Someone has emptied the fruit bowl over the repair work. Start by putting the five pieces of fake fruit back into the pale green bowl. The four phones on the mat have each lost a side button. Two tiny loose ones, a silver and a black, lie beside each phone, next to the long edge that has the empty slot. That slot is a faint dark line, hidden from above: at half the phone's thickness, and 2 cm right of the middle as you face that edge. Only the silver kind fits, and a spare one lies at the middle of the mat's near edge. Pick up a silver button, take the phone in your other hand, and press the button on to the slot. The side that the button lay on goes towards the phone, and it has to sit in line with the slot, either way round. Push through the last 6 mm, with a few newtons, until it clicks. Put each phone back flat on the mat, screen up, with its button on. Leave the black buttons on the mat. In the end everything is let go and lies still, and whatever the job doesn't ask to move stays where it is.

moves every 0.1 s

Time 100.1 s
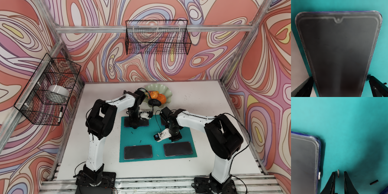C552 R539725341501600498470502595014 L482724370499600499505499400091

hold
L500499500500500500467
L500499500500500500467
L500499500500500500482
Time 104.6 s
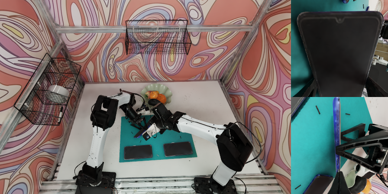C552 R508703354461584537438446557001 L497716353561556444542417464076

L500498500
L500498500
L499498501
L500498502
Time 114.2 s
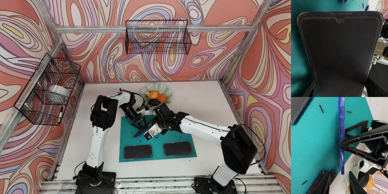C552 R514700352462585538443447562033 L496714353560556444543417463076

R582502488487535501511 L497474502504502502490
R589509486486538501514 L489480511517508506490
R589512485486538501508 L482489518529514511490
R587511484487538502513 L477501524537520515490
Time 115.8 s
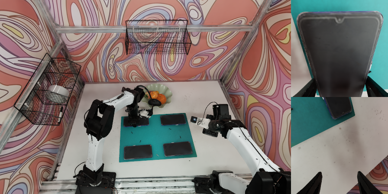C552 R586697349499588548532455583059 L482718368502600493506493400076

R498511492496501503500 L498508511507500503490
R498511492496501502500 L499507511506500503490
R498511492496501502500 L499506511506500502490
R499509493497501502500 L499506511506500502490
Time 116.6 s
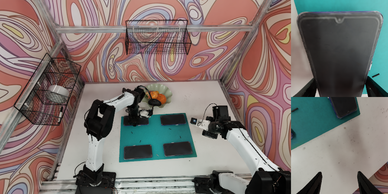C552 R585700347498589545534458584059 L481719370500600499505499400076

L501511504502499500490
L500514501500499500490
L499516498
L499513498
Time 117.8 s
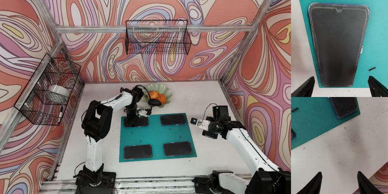C552 R585700347498589545534458584059 L477714370499600500513500401087

L433457499502462499500
L433469495499464499500
L440480491497468500500
L456489491497476500500
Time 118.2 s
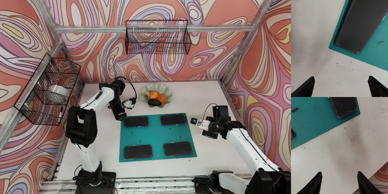C552 R585700347498589545534458584059 L457702372500600505547504412087

L467492491497481499500
L479494493498487499500
L487497495498491499500
L493500495497495499500
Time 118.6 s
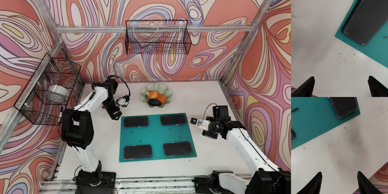C552 R585700347498589545534458584059 L450700371500600505557504418087

L496501494497497500500
L496501495497497500500
L497501496498497499500
L497501496498497499500
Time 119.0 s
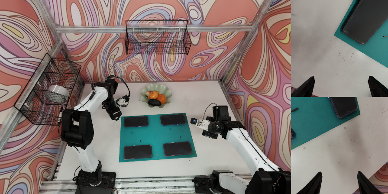C552 R585700347498589545534458584059 L450700370500600504558504419087

L497501497
L498501497
L500501498
L501501498
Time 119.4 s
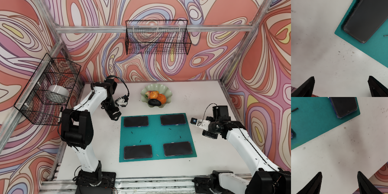C552 R585700347498589545534458584059 L449700370500600503560503420087

hold
hold
hold
hold
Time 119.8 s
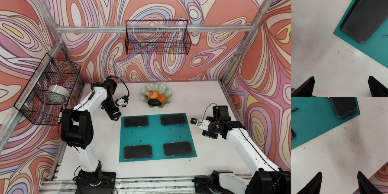C552 R585700347498589545534458584059 L449700369501600503560502420087

hold
hold
hold
hold
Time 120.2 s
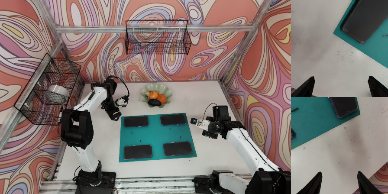C552 R585700347498589545534458584059 L449700369501600503560502420087

hold
hold
hold
hold
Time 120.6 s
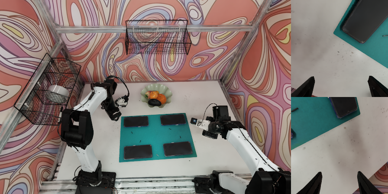C552 R585700347498589545534458584059 L449700369501600503560502420087

hold
hold
hold
hold
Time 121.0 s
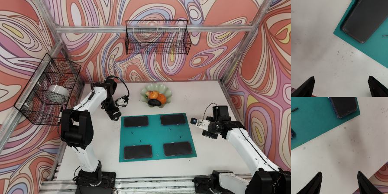C552 R585700347498589545534458584059 L449700369501600503560502420087

done
